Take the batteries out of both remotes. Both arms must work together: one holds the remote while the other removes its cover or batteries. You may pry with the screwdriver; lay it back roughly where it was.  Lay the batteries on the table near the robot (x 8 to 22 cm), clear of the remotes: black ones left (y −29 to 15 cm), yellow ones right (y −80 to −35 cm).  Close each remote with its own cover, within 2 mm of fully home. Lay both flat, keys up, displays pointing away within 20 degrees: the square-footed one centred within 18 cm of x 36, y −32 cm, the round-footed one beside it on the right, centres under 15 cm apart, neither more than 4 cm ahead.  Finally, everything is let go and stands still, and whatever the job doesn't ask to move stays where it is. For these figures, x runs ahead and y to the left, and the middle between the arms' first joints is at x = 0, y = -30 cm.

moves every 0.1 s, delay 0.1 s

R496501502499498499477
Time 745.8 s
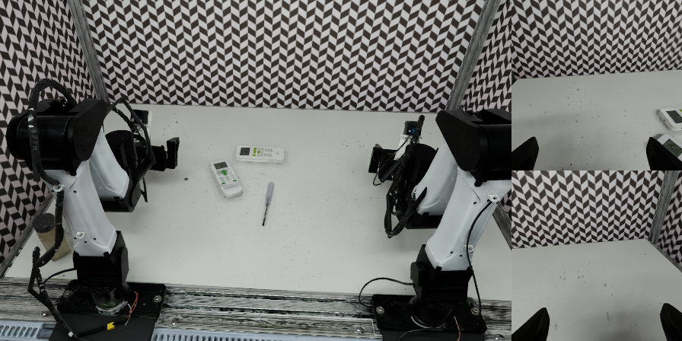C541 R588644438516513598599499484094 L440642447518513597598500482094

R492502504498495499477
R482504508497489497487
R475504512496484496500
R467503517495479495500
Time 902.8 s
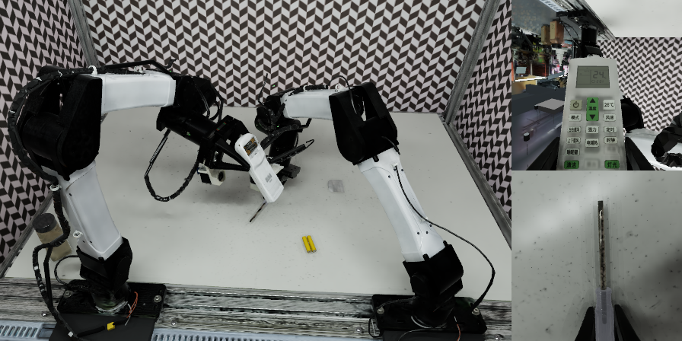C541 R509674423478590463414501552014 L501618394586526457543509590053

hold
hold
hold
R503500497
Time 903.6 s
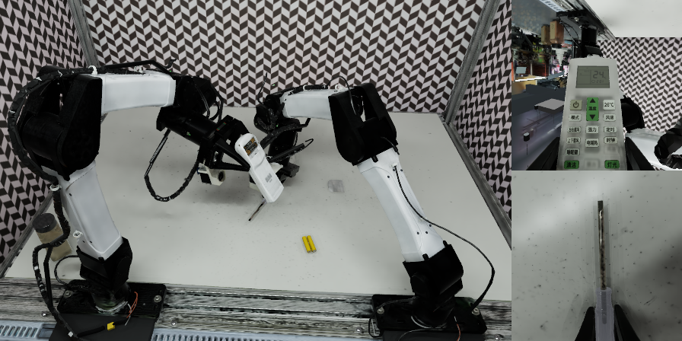C541 R509674424478591464414500552014 L501618394586526457543509590053

R501500497
hold
hold
hold
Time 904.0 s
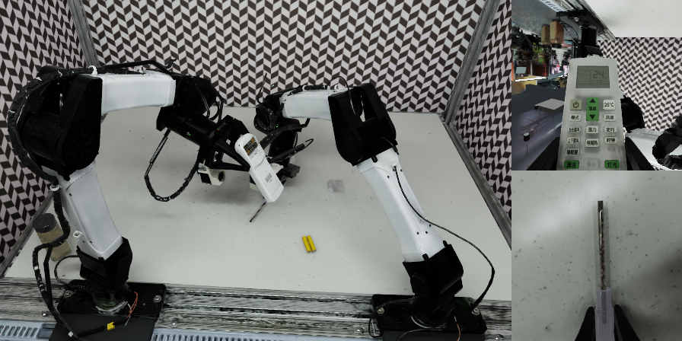C541 R509674423480591463414502551014 L501618394586526457543509590053

hold
R500495501
R500489501
R502477502502501501490
R505468502503502501490
R515460504509504501490
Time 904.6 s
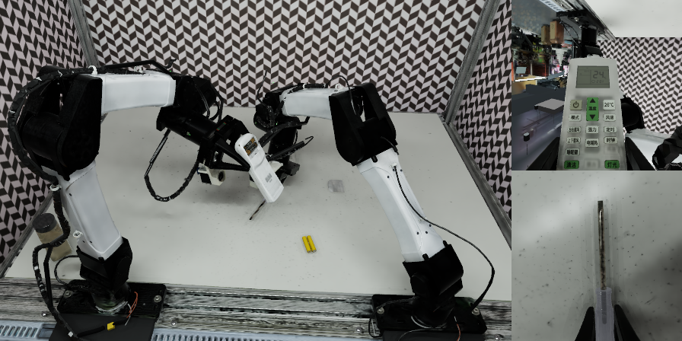C541 R509672423480590462414502551014 L501618394586526457543509590053

R522450510515507502490
R518454510515506503490
R521456517519509504490
R524464520521510503490
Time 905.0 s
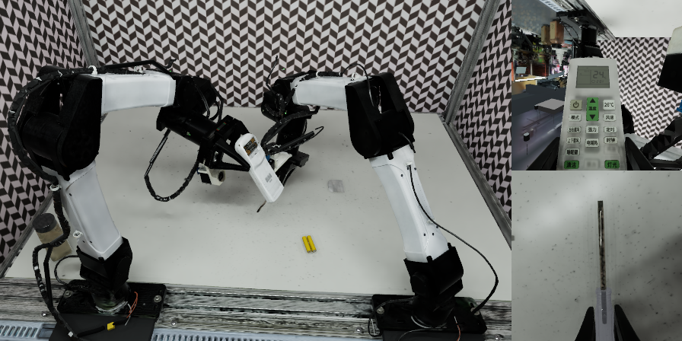C541 R514662423479593470415498553014 L501618394586526457543509590053

R522475515517509502490
R521468520521510503490
R522463522524511504490
R527460520526513504490
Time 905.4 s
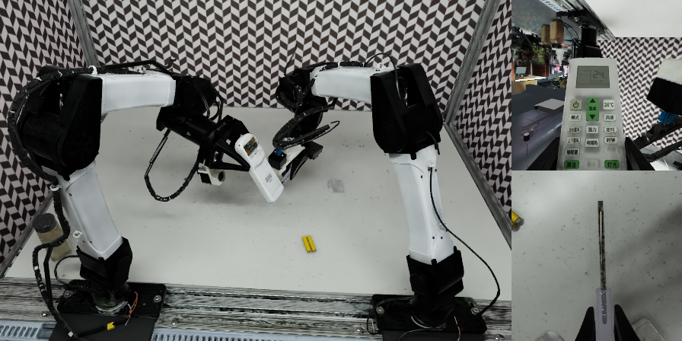C541 R521655424478596484419490557014 L501618394586526457543509590053

R528455521529513505490
R526455522530514505490
R524458521530514505490
R521460519530514504490 L502502503
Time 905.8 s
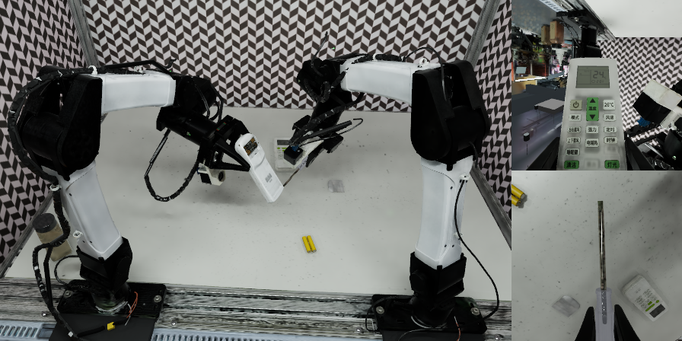C541 R531645425476597507424477561014 L501618394586526457543509590053

R520461518530514505490 L504504506
R517460517531514505490 L508508513
R516458515532514505490 L512511519
R513458513532515506490 L516512524
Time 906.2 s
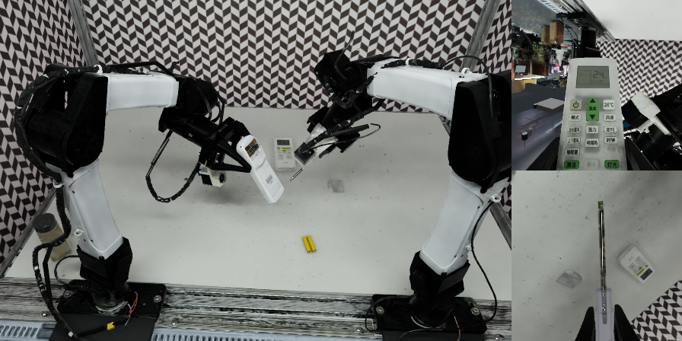C541 R538637425478593530430463562014 L502621396586526456543511590053

R510457511532515506490 L517513525
R506457509532514507490 L518513526
R506457508533515507490 L518513527
R505457506534515507490 L519513527
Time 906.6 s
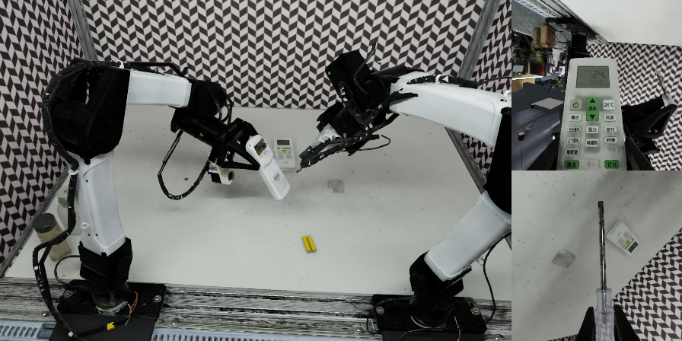C541 R541630422481584552436450558014 L506626404586526457542512590053

R505455504534516508490 L519513526
R504454503534516509490 L519513524
R504453502534517510490 L518512522
R504459506528515510490 L514507514
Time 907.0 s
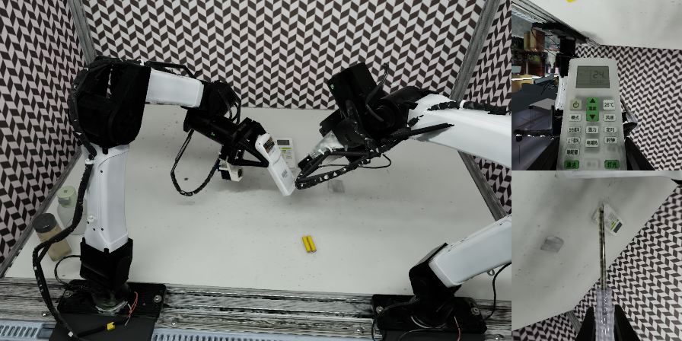C541 R542624418486569571439438549014 L511632413587526457541511590053

R503460505527515510490 L511504510
R502462504527515511490 L509501506
R501466503524512511490 L508500505
R499470505520511512490 L506500503
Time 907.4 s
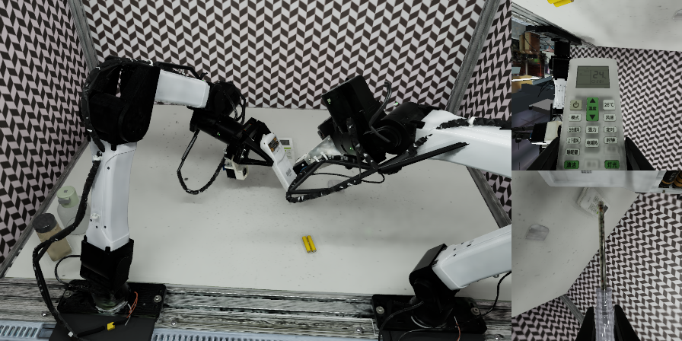C541 R541620415491556582441431541014 L513634416587526457541511590053

R497472508517510512490 L505500501
R494476507515509512490 L504499500
R493481506513507511490 L504499500
R496483507512507511490 L504499500
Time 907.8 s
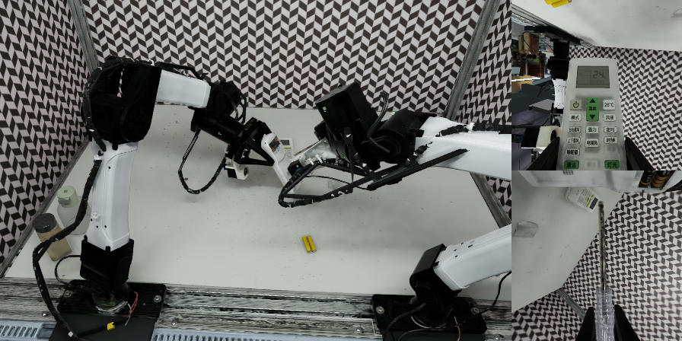C541 R539618414494549587443427538014 L513634416587526457541511590053

R496483507511506511490 L504499500
R494484507510506511490 L503500501
R493484507509505511490
R495484507509505511490
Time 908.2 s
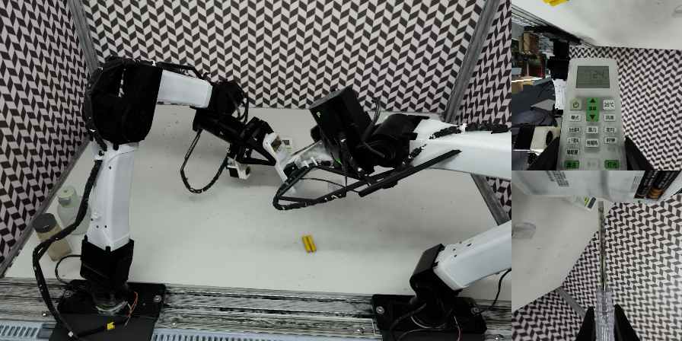C541 R538619414495548588443426537014 L514634417586526457542510590053

R498481507509505511490
R499480507510505512490
R499480507509505511490
R498481507509505511490
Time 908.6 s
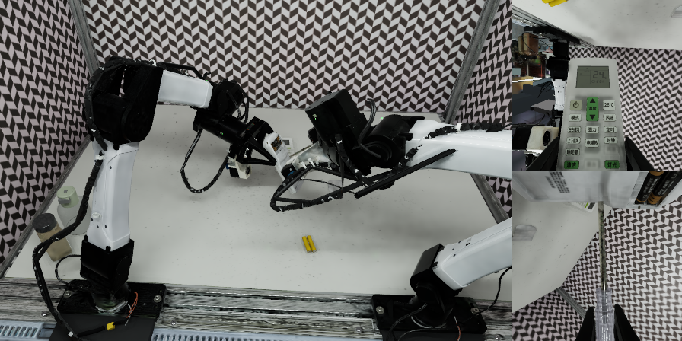C541 R537619415496547588444426537014 L515634417586526457542509590053

R498482506508504510490
R498485504507502509490
R498488503505501507490
R498491502504500505490
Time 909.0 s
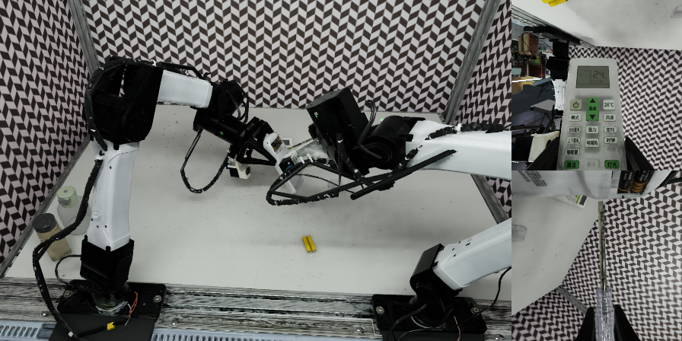C541 R537616416496542591449421535014 L515634417586526457542509590053

R498494502502500503490
R498497501
hold
hold
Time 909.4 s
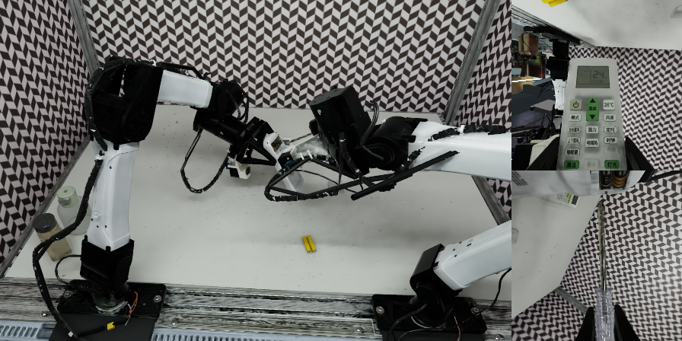C541 R537614416495540592452418533014 L515634417586526457542509590053

hold
R499500500
R499501501
R498501502
R496501503
R495501504
R493501506
R493500506
R493498506501499501490
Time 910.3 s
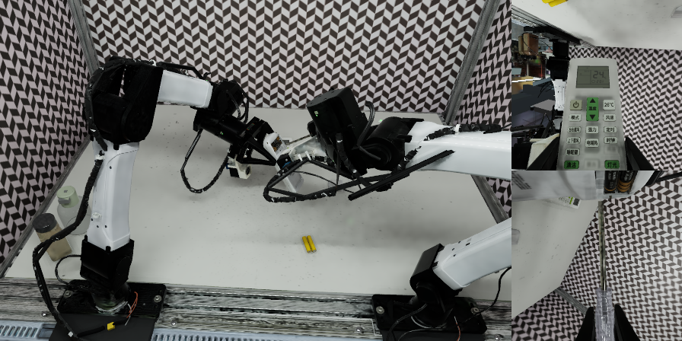C541 R536616417496540591451419534014 L515634417586526457542509590053

R493497505
R493497505
R493499504
R493501504
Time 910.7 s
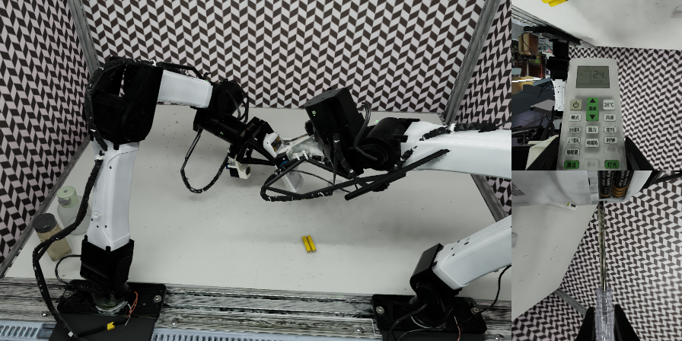C541 R535616418495540592453418533014 L515634417586526457542509590053

R494500503
R495500503
R496499503
R496499502
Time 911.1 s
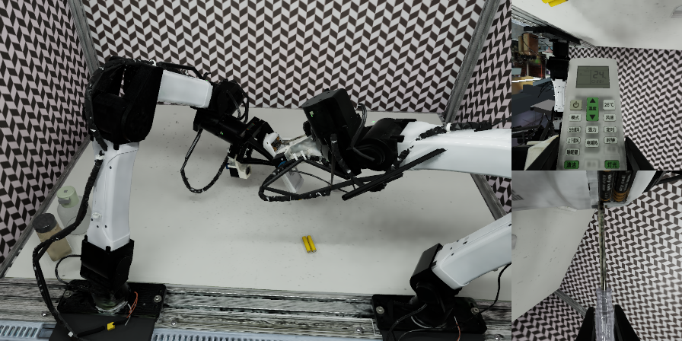C541 R534616418495540592453418533014 L515634417586526457542509590053

R496499502
R496499502
R496498502
R497498502
R497497501 L500498499
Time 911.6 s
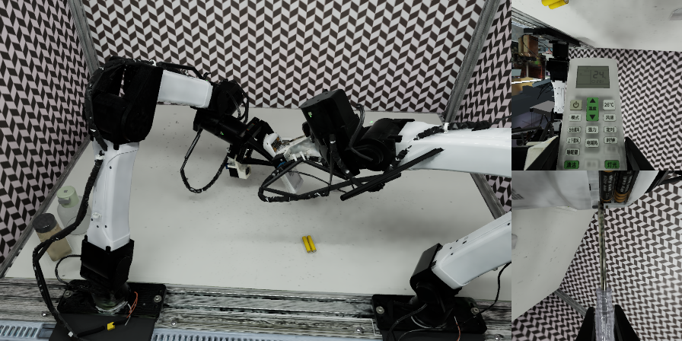C541 R534617418496540592452419533014 L514634417586527457542509590053

R497497501 L500498499
R497497501 L500498499
R498497501 L500498499
R498498500 L500498498
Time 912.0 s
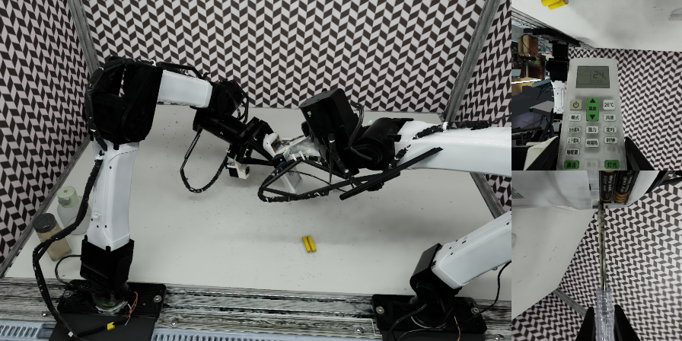C541 R534617419496540592451419533014 L514634417586527457542509590053

R498498500 L500498498
R498498500 L500498498
R498498500 L500498498
R498498500 L500498498
R498498500 L500498499
R498498500 L500498499
R499498500 L500499499
L501499499
hold
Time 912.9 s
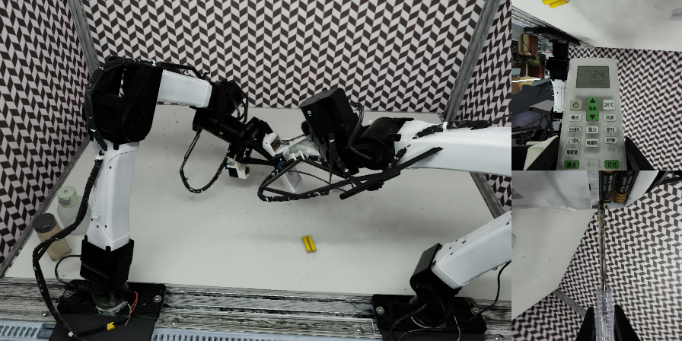C541 R534616419496540592451419533014 L514634417586526457542510590053

hold
R500498500
R501497500
R501496501
R501496501
R501496500
R501497500
R501497500
R500497500
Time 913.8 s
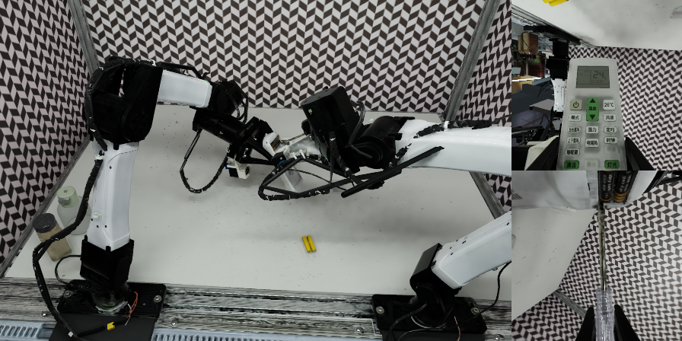C541 R534616419495540591451419533014 L514634417587526457542510590053

R500497500
hold
R501502500
R503506500499501496490
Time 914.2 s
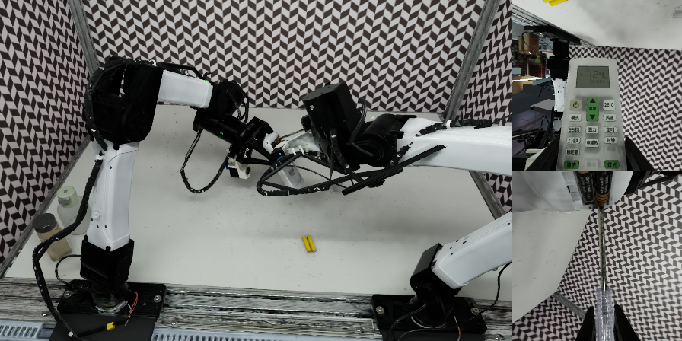C541 R533614419493539592454417531014 L515634417586526457542510590053

R502508500499501496490
R502508500499501496490
R502508500499501496490
R502508500499501496490
R502508500499501496490
R502508501499501496490
R502508501499500496490
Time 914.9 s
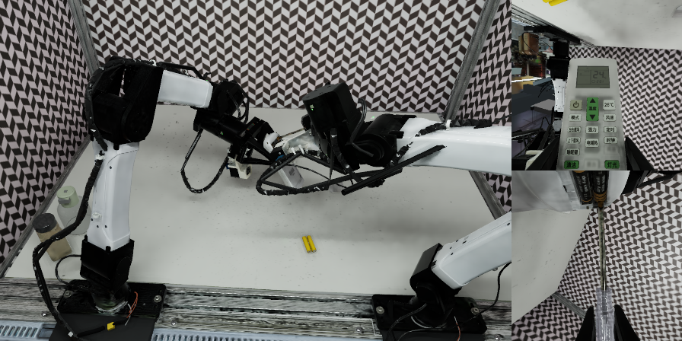C541 R533614419494538592454417531014 L515634417586526457542510590053

R502508501499500497490
R502508502498499497490
R502508503498499497490
R502508503498499498490
